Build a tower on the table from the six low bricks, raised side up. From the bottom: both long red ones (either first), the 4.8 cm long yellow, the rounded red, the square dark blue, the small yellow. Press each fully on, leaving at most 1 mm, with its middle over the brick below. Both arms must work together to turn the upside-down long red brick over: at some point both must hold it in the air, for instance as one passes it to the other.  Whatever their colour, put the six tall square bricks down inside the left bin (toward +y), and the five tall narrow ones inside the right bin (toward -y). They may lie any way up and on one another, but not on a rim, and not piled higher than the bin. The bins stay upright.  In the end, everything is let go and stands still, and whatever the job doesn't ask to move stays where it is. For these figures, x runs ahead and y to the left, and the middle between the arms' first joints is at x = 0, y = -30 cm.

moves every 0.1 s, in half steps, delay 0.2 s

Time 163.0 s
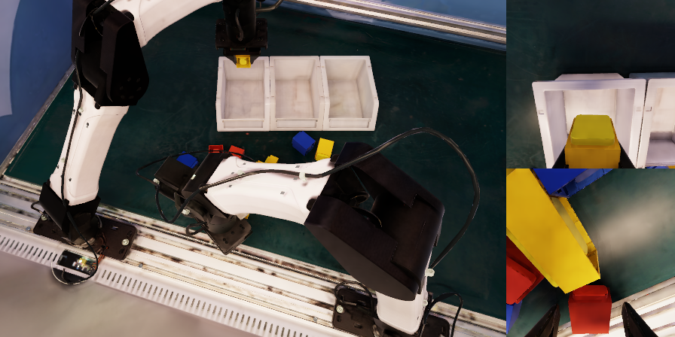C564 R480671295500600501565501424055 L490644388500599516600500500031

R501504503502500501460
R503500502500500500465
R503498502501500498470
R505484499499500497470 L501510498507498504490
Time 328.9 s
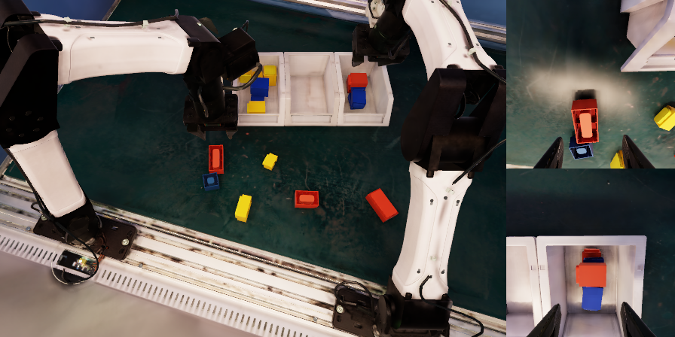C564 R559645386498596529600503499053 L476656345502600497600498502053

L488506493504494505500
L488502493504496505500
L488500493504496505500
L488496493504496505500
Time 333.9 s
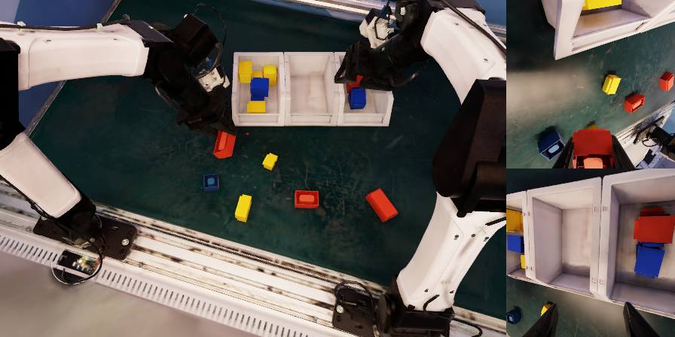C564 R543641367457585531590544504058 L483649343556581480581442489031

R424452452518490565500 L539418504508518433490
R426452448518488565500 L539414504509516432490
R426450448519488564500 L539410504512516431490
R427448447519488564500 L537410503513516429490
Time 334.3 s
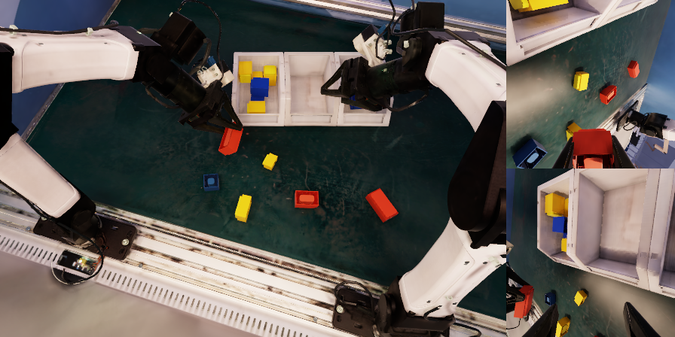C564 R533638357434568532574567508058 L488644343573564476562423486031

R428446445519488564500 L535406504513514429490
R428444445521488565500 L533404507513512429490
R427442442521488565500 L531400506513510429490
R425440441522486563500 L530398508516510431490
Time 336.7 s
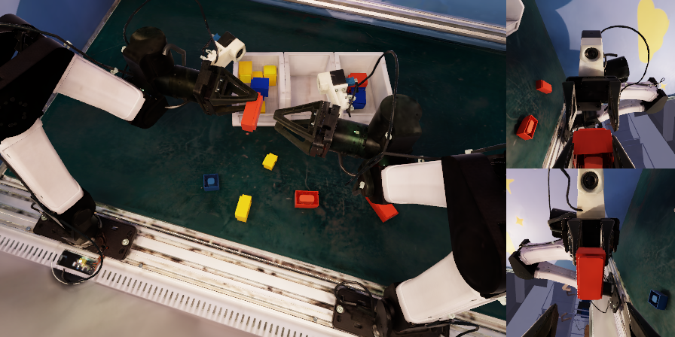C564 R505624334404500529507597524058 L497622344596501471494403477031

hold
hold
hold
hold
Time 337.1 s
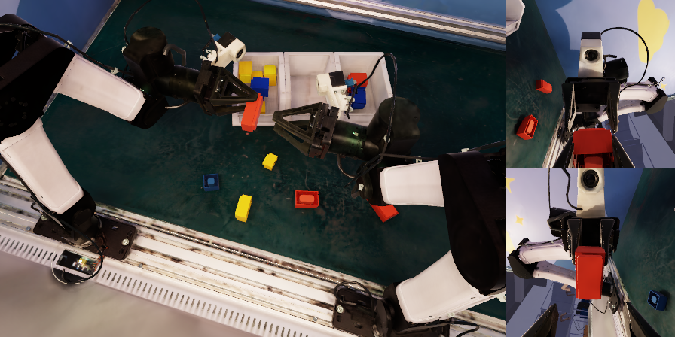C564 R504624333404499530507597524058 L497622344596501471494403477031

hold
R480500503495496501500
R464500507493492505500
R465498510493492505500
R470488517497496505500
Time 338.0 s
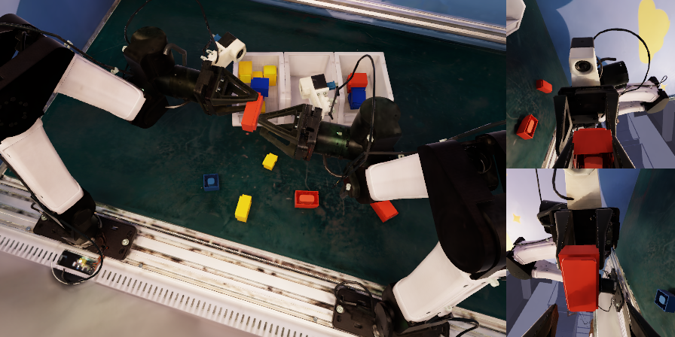C564 R497626333403499525504598520058 L497622344596501470494403477031

R483486518
R483486518
R483486518
R487484515
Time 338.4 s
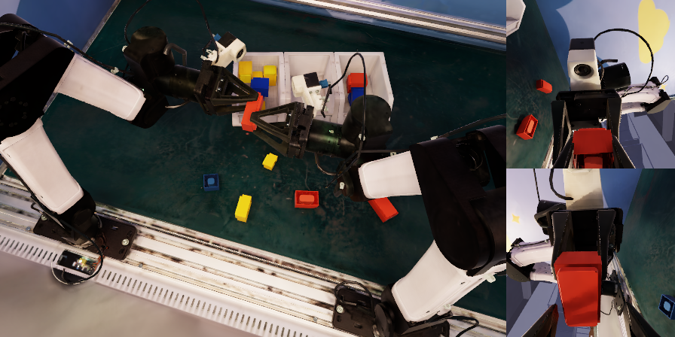C564 R494626334403499525504598520058 L497622344596501470494403477031

R492486514
R495486513
R498488512
R498488512
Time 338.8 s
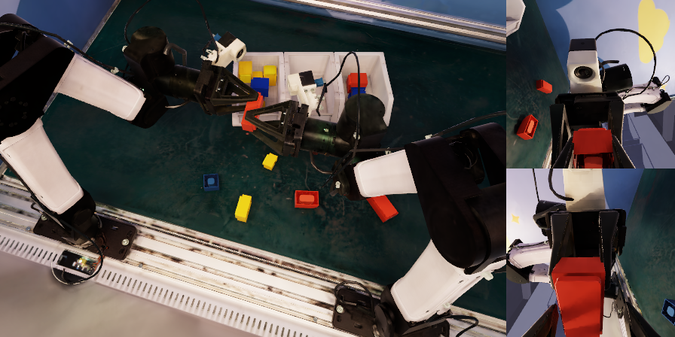C564 R493626335403499525504598520058 L497622344596501470494403477031

R499488511
R499488511
R498490508500500500460
R500496504498500499460
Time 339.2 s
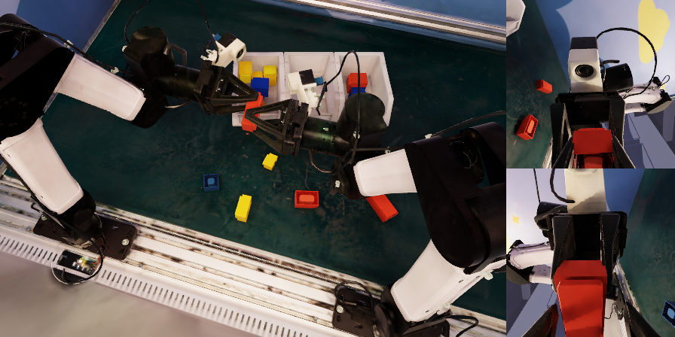C564 R492625335403498525504598521058 L497622344596501470494403477031

R499500502497500501461
R499502502497500501470
R499502502497500501470
R499502502498500499470
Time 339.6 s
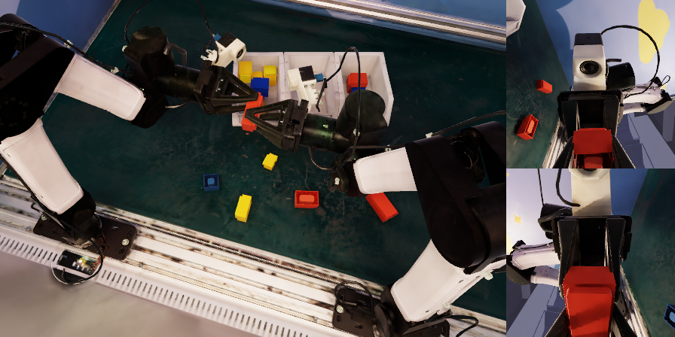C564 R492624336403498525504597522031 L497622344596501471494403477031

L500500500501500498520
R499502502 L500500500501500498520
R502500501 L500498500501500498518
R501500498
R528502491 L472498505502500501514
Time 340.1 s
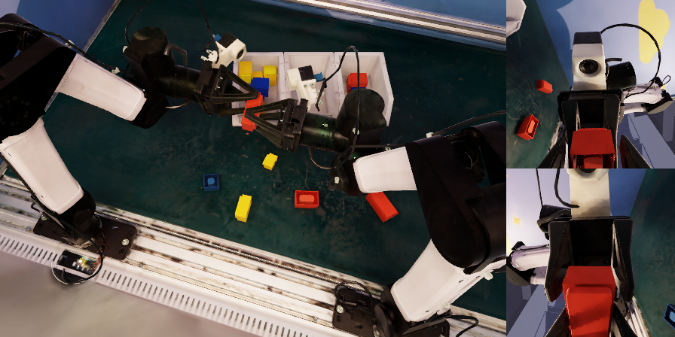C564 R492625336403499526504598520031 L497623344596501470494403477049

R556502483502500497490 L445502512502500504514
R573514473502500480490 L447512500515500513508
R583520464505500466490 L459522479527502522500
R573524457510494455490 L479534456533506530500
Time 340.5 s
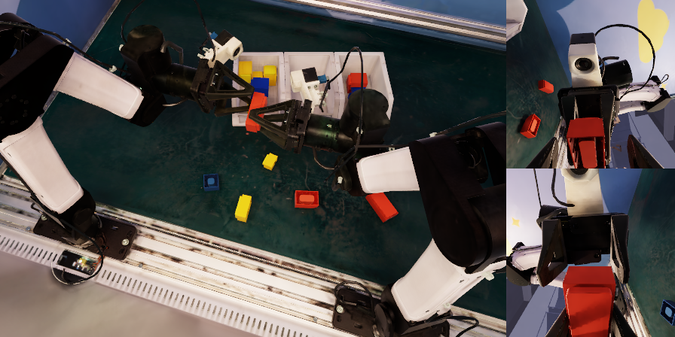C564 R498626337404502528507598517031 L493622347596503473495404474063

R565544454506492448490 L489550450535508536500
R562560455501490445490 L492564454535508540500
R563564451499490444490 L487570454535508543500
R565562450499490444490 L482562455538510542500
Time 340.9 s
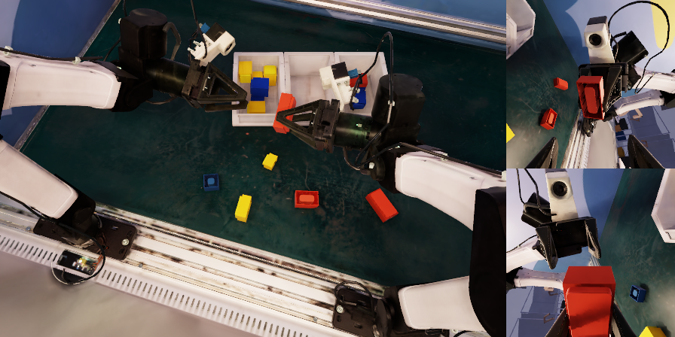C564 R509626334407521531529592525031 L492623342594519472504411454063

R566556448499490444490 L482554455541510542500
R568550449501488445490 L481548457542514540500
R570544450502488444490 L483542458543514538500
R569538452504486445490 L481540461543516538500
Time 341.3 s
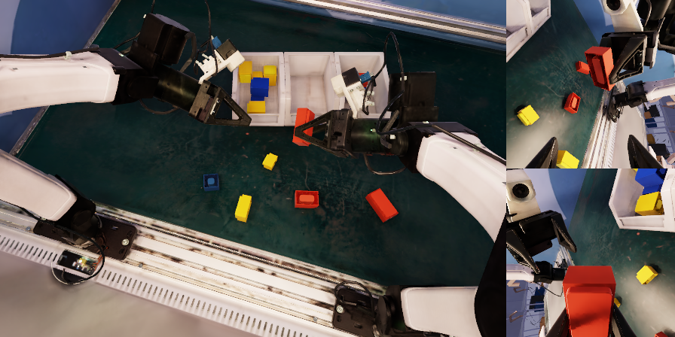C564 R519634331416546530553581525031 L493631336587542473517424437063

R570534455504486445490 L481538464543518538500
R570532457503486446490 L480534466540520539500
R573532461503486446490 L481534469540520539500
R574530464503486446490 L479534468538520538500
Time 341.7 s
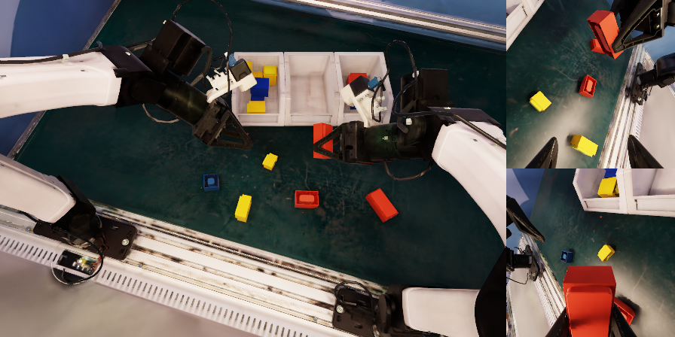C564 R529640327431567527572562530031 L493636329575561476520443420063

R574528466503486446490 L478536469537522540500
R573526468503486446490 L476534473535522540500
R575526469500486447490 L477534475535524540500
R576526472498486446490 L475540474531524543500
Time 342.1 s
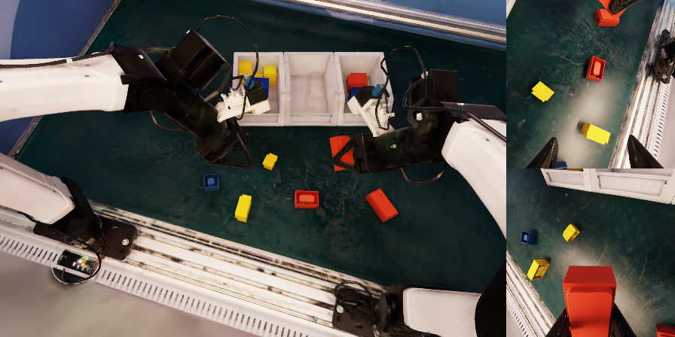C564 R540645324450583525585540535031 L493640323561576480516463408063

R579526471498486446490 L472544472530526545500
R579524471498486446490 L471542474529526546500
R577526470496486447490 L471538474529526546500
R575530465492488449490 L470536476526528547500
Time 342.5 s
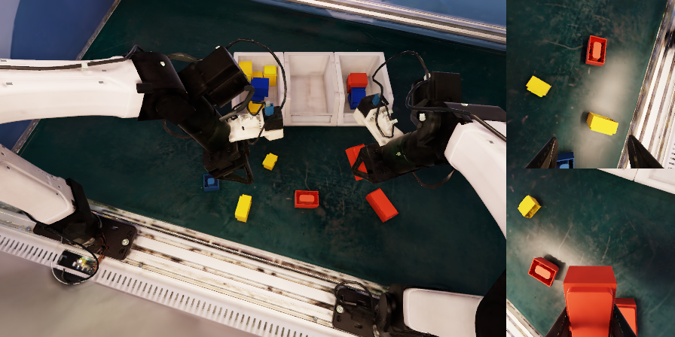C564 R550649322473593524590516541031 L493644318544588486507481402063

R571534460489488450490 L467534477523528548500
R558540455485490462490 L466534478522528550500
R544540456484492472490 L465532477521528549500
R527530465487496483490 L462524485515520538500
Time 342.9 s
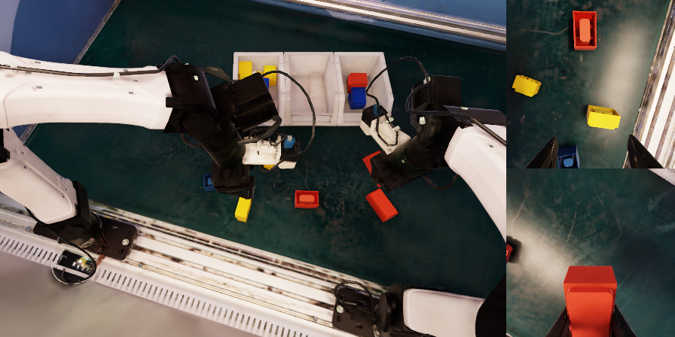C564 R561653319495598520589495546031 L494649314526596493493494400063

R515532465486498492490 L462520490512516535500
R508536466485500498490 L465516494510514531500
R503540463483500502490 L471514490508514530500
R504536465483500502490 L472514489506512526500
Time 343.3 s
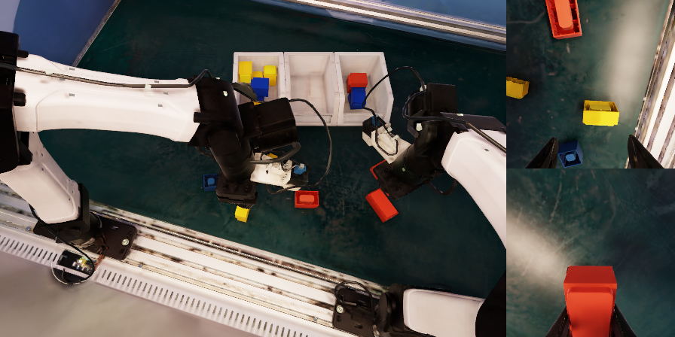C564 R563656316502599516588491547031 L494652311513599498482500402063

R503530467485500503490 L469516494503508523500
R503528467486502504490 L467518497503504520500
R501530466485502503490 L469520498502504517500
R502530464485502503490 L470522497502504517500
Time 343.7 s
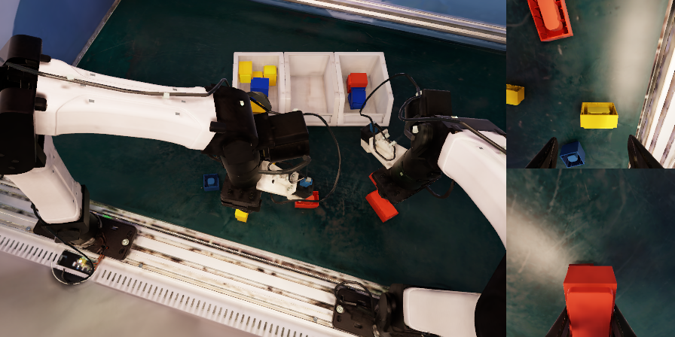C564 R564659314502599512588493548031 L495654310508600500477502403063

R501528466485502503490 L472522496500502516500
R500524468488502505490 L470520497500502516500
R500520472489502503490 L469514498501500514500
R499516474491502504490 L470510499499500513500
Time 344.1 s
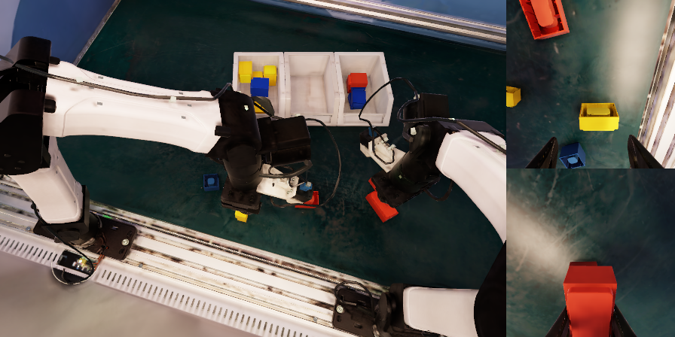C564 R564661313502600508588494548031 L494655310505600501475502403063

R499516474491500504490 L470510497499500513500
R499516474491500504490 L470510497499500513500
R499516474491500504490 L473510499500500512500
R498512478492500502490 L474510497499500511500
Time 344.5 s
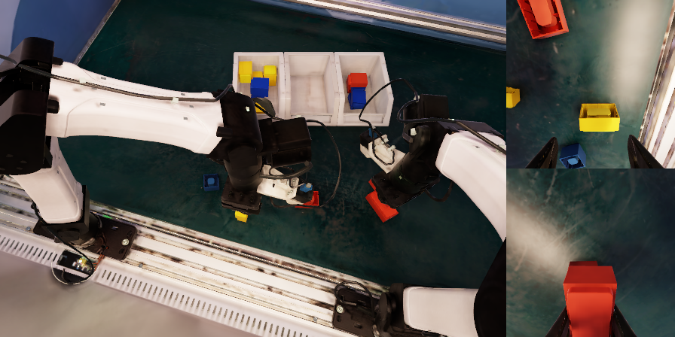C564 R564662312502600508588495547031 L494656310505600501475503403063

R496506486494500503490 L479508497500500509500
R499504490 L485506498499500506500
R498502492 L494504499
R498502492 L498502499
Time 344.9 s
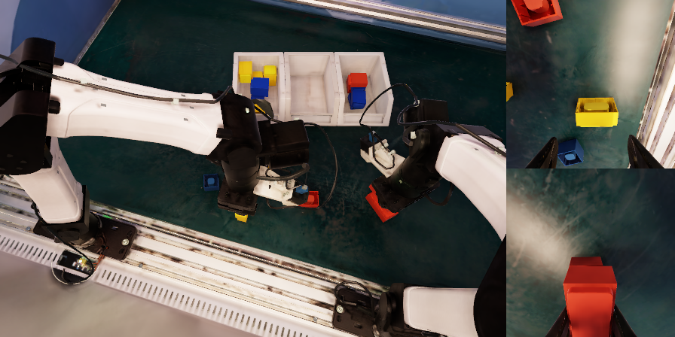C564 R564663310502600505588496547031 L491656309501600501475501403063

R496500495
R498500496
hold
hold
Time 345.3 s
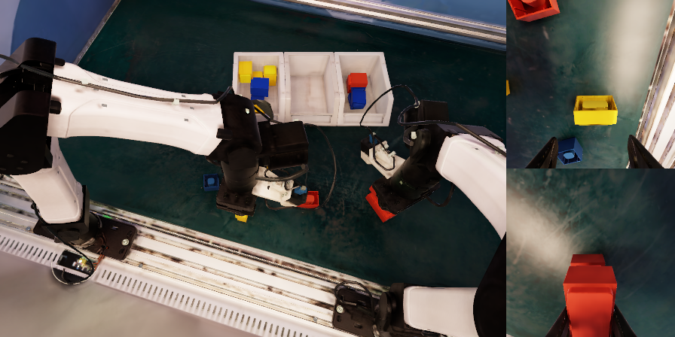C564 R564663309501600504588497547031 L491657309500600501475501403063

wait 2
R503502499
R504504498
R506506497498500499490
R506506497
R504506500498500499490
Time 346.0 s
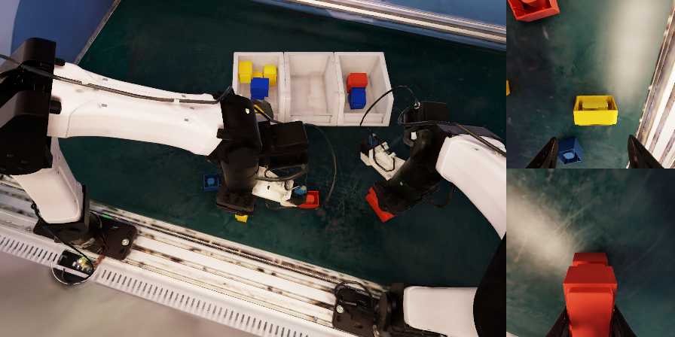C564 R564664308500600503588498547031 L491657309500600501475501403063

R504508500497500501490
R503508499
R503508499496500500490
R502506501
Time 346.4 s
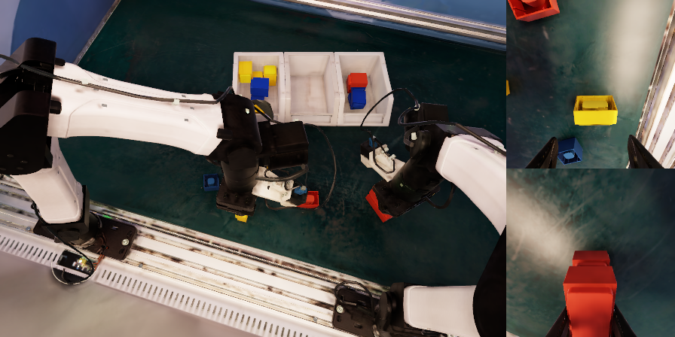C564 R565665308500600501588500547031 L491657309500600501475501403063

R502508501
R502506504498500499490
R502510504496500500490
R502510504496506500490
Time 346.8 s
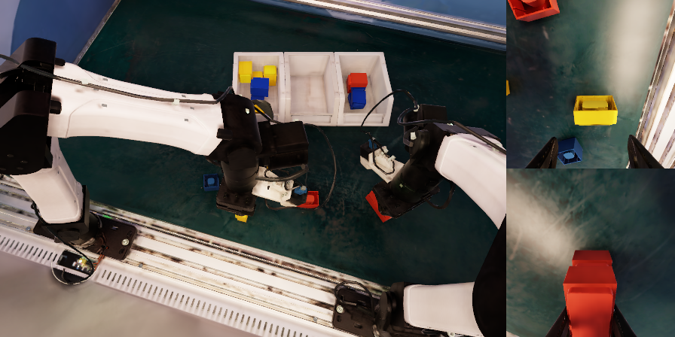C564 R565665307500600499588500547031 L491657309500600501475501403063

R502512504496512500490
R502512504497500498490
R502514501496486500490
R502516497496492500490
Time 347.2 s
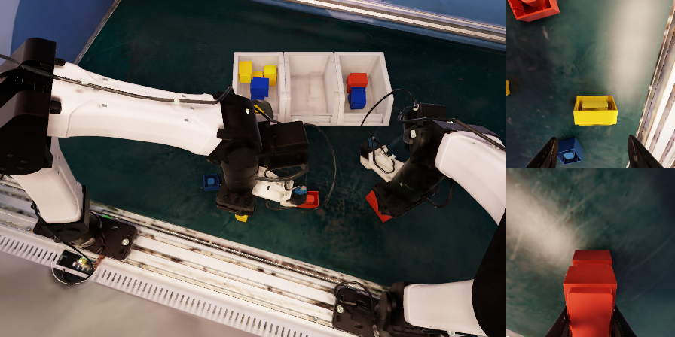C564 R565665308499600498588502547031 L491657309500600501475501403063

R501520494494504499490
R501522489494506499490
R501524487491504500490
R501524487491502500490
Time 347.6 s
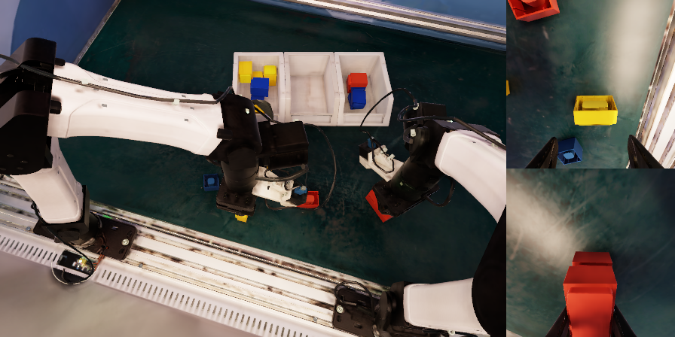C564 R565666308499600498587502549031 L491657309500600501475501403063

R501524487491502500490
R501524487491502500490
R501524487491502500490
R501524487491502500490
R501524487491502500490
R501524487491502500490
R501524487491502500490
R501524487491502500490
R501524487491502500490
R501524487491502500490
R501524487491502500490
R501524487491502500490
R502506497501502498490
R503488506511502497490
R500478516514502496490
R497470526518500497490
R497472530516498496490
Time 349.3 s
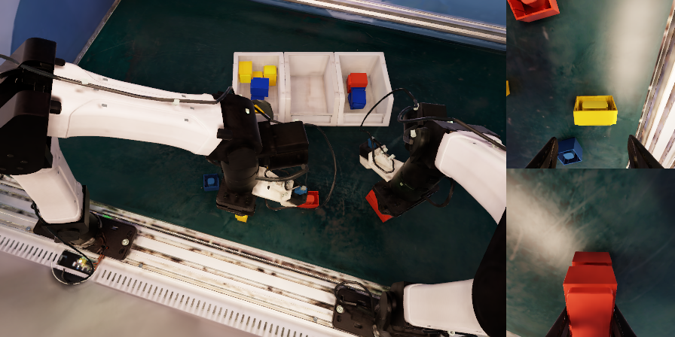C564 R565665308499600500587501549031 L491657309500600501475501403063

R497474530515498497490
R500480525511500497490
R507484520511504497490
R507486516509506496490
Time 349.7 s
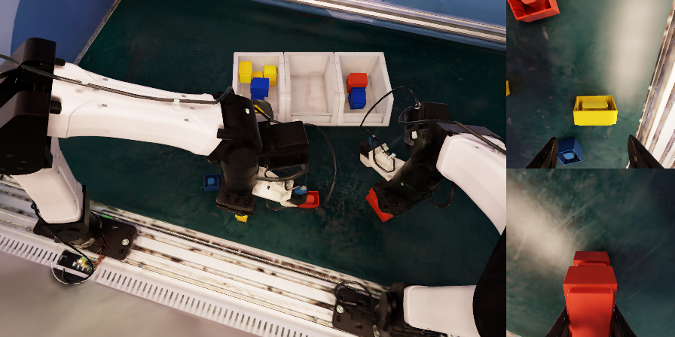C564 R564664308500600502587499549031 L491657309500600501475501403063

R509490512508506498490
R508492509506506497490
R509494505506506497490
R507498504504506498490
R508504502501506498490
R506508501498504499490
R504512500496504500490
R504516500494504499490
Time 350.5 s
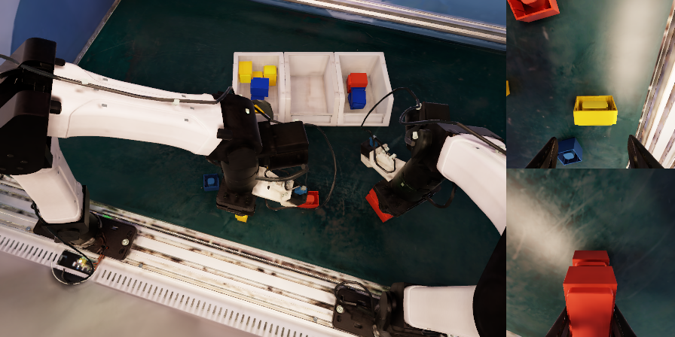C564 R565664308500600501588500548031 L491657309500600501475501403063

R504514505494504499490
R504510505497510498490
R504510505497516498490
R504512505498502499490
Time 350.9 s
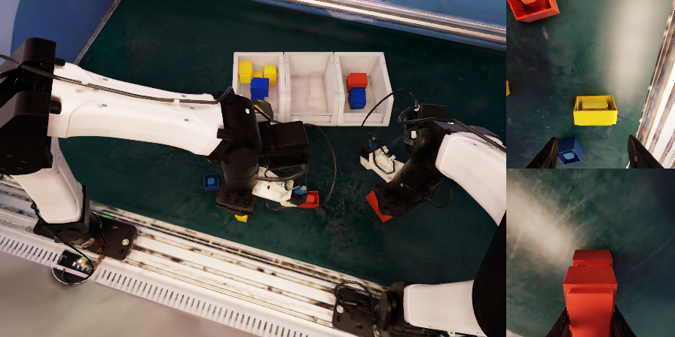C564 R565665307499600498588502548031 L491657309500600501475501403063

R504514505498488499490
R504516500497494498490
R504520498495504497490
R501522494494506499490
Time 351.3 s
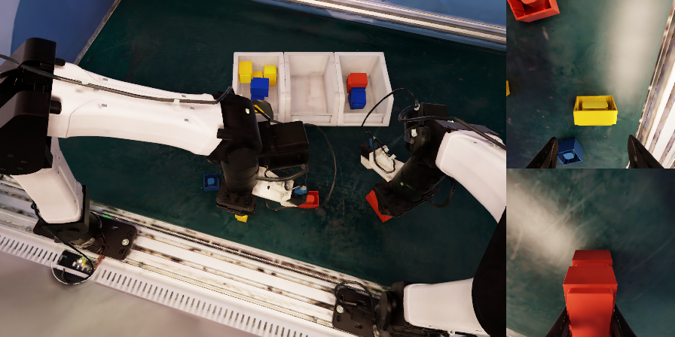C564 R565665307499600497588502548031 L491657309500600501475501403063

R500526491494502499490
R500524491494502499490
R502524492492502498490
R502524492492502498490
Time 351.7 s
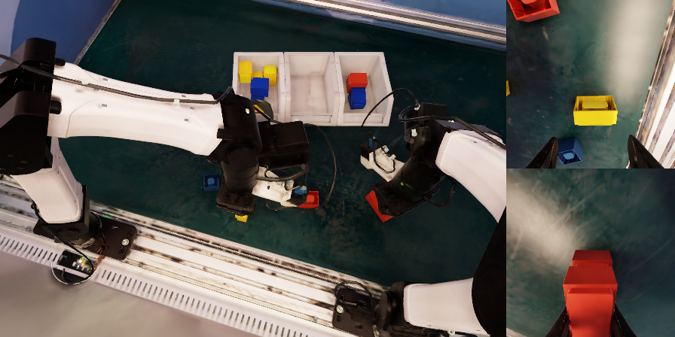C564 R565665307499600497588502547031 L491657309500600501475501403063

R502524492494502499490
R501524489494502499490
R500522488494502499490
R501516489494502499490
R502516488494500499490
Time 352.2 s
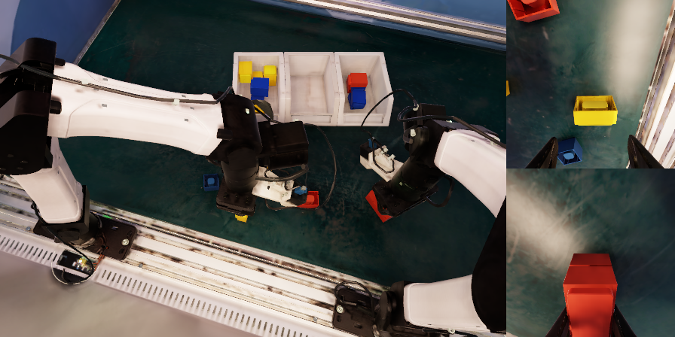C564 R565667308499600497588503547031 L491657309500600501475501403063

R502516488494500499490
R502516488494502499490
R502516488494502499490
R501516487494500499490
R501516487494500499490
R500516488494502499490
R500516488494502499490
R500516488494502499490
R500508496498500499490 L502520497
R499502502501500498490 L505536496
R499500502 L503538495
L501538494
L502532497
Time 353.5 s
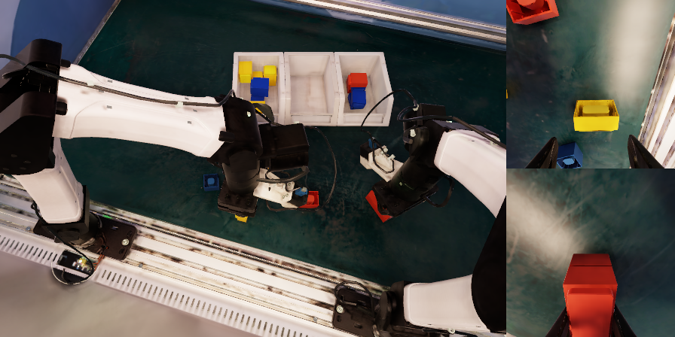C564 R565667308499600497588503547031 L491660309500600501475501403063

L502530497
L499530497
L499524497
L498522496500496500500
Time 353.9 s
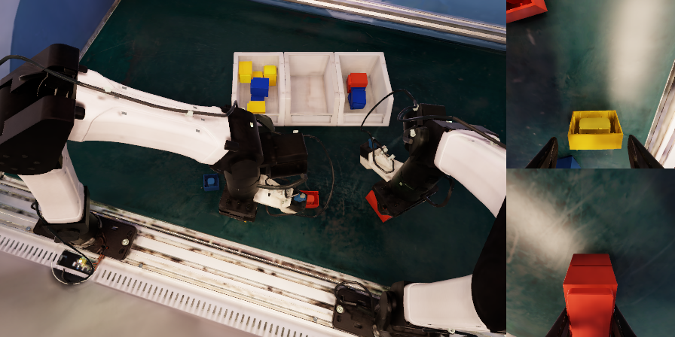C564 R565667308499600497588503547031 L492665309500600501474501403063

L495522497
L493522496500496504500
L491520495
L493514496
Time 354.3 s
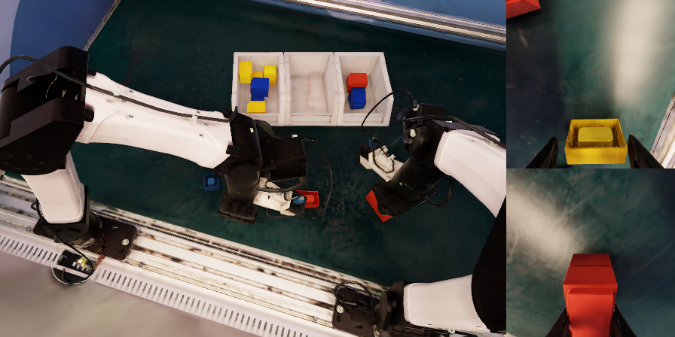C564 R565667308499600497588503547031 L491667309500600501474501403063

L495506497
L495504497
L494504499
L494504499
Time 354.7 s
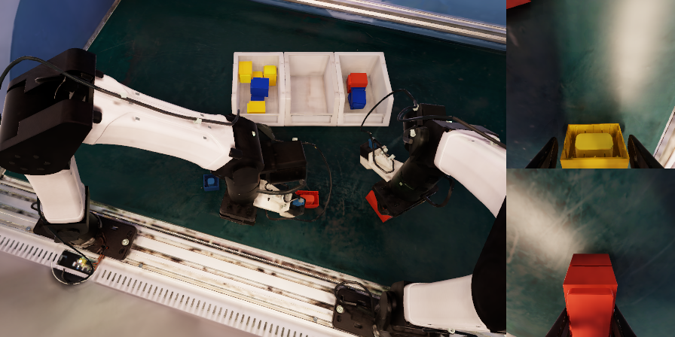C564 R565667308499600497588503547031 L491669309499600501475501403063

L494504499
L497502498
hold
hold
hold
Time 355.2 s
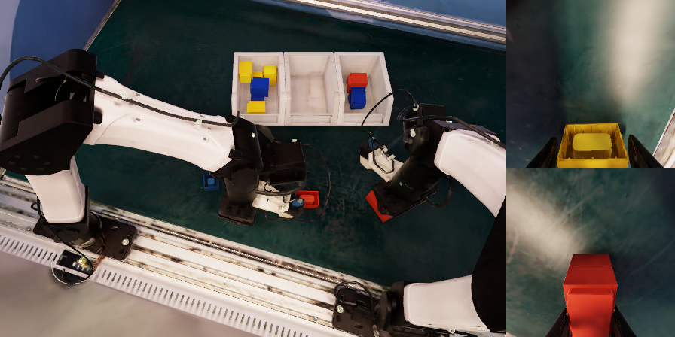C564 R565667308499600497588503547031 L491669308498600501476500403063

hold
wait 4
L499500502500502500460
L499500502500502500460
L497500501500502500460
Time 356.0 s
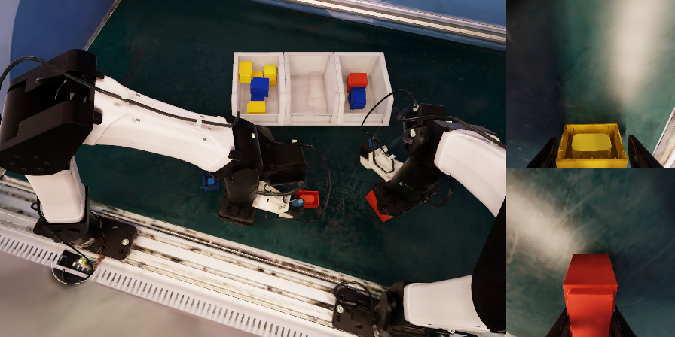C564 R565667308499600497589503546031 L491669308498600501476500403047

L496500500500500500460
L497486501500500500460
L499470502
L499462506497486494490
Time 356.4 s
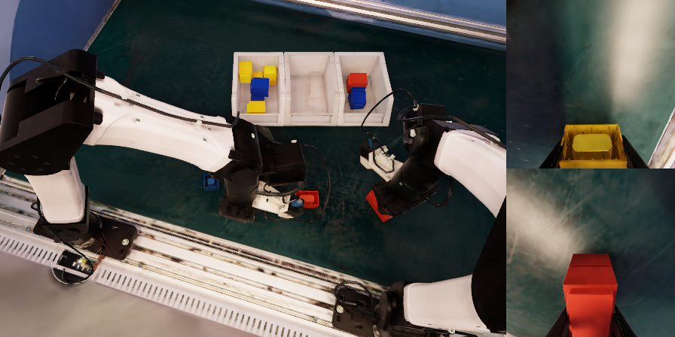C564 R565667308499600497589503546031 L490669308498600501476500403047

L500456512494474490490
L504448516491462483490
L504450521489452480490
L501454519484448479490
L500460516481446480490
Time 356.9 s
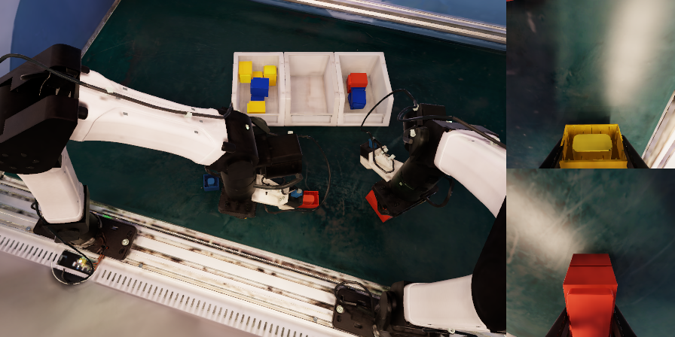C564 R565667308499600497589503546031 L490664310503600499489499401047

L504460516481446480490
L507458516480446479490
L509456517480446479490
L509456517478446478490
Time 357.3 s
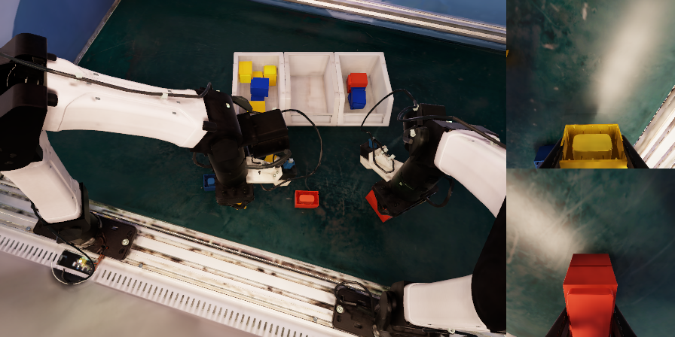C564 R565667308499600497589503546031 L488661313510599493515491402047

L509456517477446480490
L510456515475448479490
L510456515474448481490
L510456515472450480490
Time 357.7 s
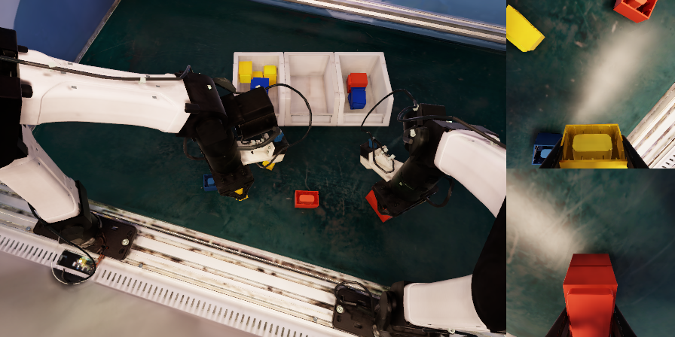C564 R565667308499600497589503546031 L488656317519597487540481410047

L509454517472450480490
L509454517472450480490
L509454517470452480490
L510452515469452482490
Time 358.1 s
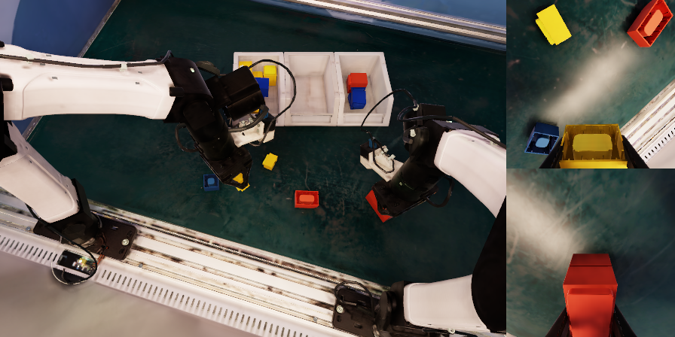C564 R565667308499600497589503546031 L488652320528594482560468427047

R502500501501500498518 L510454515467452481490
R502500501501500498518 L510452515466454483490
R502500501501500498516 L508450514466454483490
R500496504 L510450515463456484490
